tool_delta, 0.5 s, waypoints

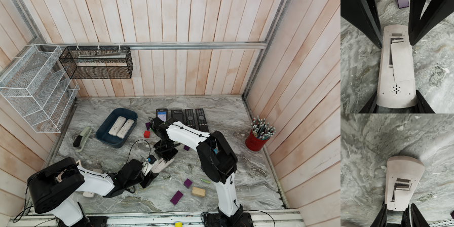R -41 836 409, -16 98 -11, 75 5 -66, 34. L -93 877 364, 59 63 51, 66 0 -76, 48. Camera 891, -1 77 64, 100 1 0

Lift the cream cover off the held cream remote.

R499507524492498500500 L500500500500500500493
